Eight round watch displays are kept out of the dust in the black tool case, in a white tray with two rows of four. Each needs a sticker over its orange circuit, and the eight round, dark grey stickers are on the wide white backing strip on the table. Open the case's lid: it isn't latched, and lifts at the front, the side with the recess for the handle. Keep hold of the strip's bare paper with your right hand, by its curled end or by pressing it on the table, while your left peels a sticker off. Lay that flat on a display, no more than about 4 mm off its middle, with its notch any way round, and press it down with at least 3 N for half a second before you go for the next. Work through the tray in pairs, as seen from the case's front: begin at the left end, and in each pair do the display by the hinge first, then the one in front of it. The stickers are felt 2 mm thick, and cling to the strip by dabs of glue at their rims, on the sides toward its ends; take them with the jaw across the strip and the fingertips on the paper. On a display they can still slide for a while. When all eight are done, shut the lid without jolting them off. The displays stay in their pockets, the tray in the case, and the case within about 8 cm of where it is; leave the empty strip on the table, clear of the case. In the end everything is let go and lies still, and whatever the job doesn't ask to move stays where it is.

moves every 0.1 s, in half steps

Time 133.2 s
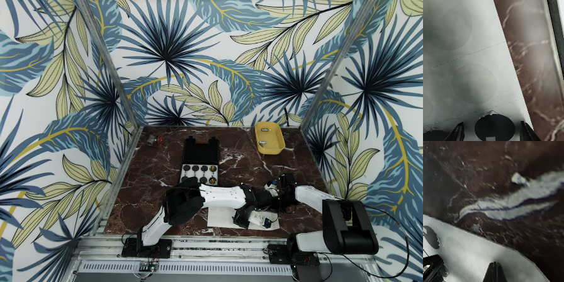C548 R565718330450586505586551494000 L538715314509600499459503409049

R511518483493500492500 L499508487493504498500
R511518483493500492500 L500508489496504500500
R511518483493500492500 L499506492
R511518483493500492500 L497506493
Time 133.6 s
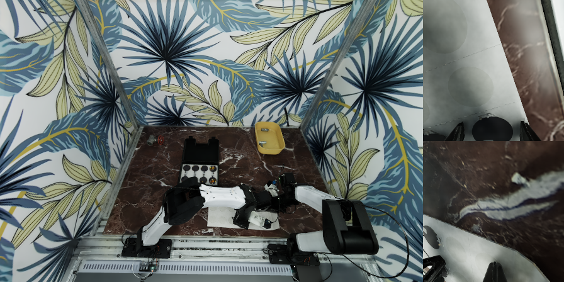C548 R565718330450586505586551494000 L539715314510599498458502409049

R511518483493500492500 L497506493
R511516483493500492500 L495506493
R511518483493500492500 L495506493
R511518483493500492500 L495506493
R511518483493500492500 L495506493
R511516483493500492500 L495504493
R511518483493500492500 L495506493
R511518483493500492500 L495506493
R511518483493500492500 L495504493496500501495
R511518483493500492500 L495504493496500501495
R511518483493500492500 L495506493496500501492
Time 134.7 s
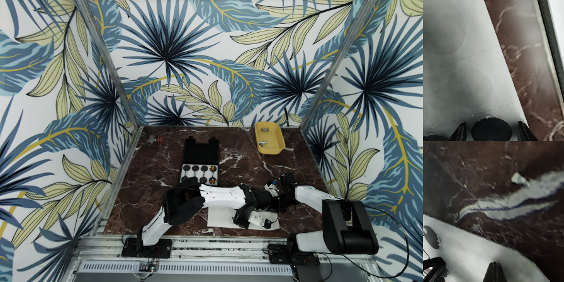C548 R565718330450586505586551494000 L539715314510599497458502409044

R511518483493500492500 L496506495498500501492
R511516483493500492500 L496506495499500503492
R511516483493500492500 L495506498499500503492
R511518483493500492500 L495506498499500503492
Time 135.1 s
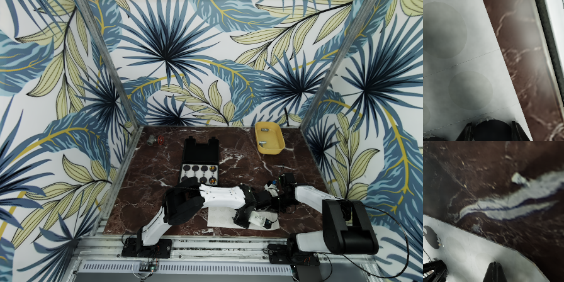C548 R565718330450586505586551494000 L539715314512599497458502409034

R511516483493500492500 L495506498499500503492
R511516483493500492500 L493506498500500504492
R511518483493500492500 L495504498500500504495
R511518483493500492500 L495504498500500504495
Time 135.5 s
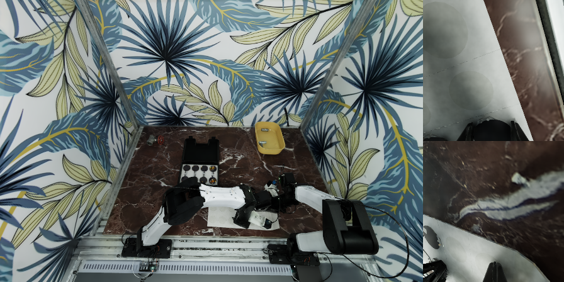C548 R565718330450586505586551494000 L539715314512599497458502409033

R511518483493500492500 L493504498492500507506
R511518483493500492500 L495502498485500510500
R511518483493500492500 L495500498474500515500
R511518483493500492500 L496498495463502516500
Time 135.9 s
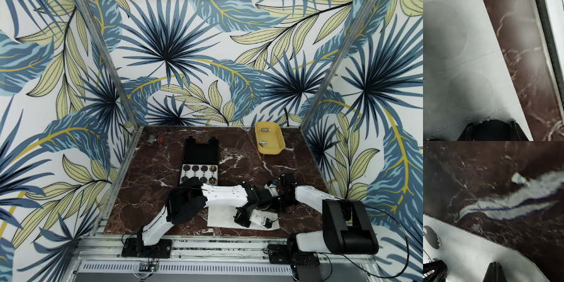C548 R565718330450586505586551494000 L540715314507599491458495409033

R511516483493500492500 L494496496462500517500
R511518483493500492500 L493498494463502516500
R511518483493500492500 L493476494477496511500
R511518483493500492500 L494454496486490508500
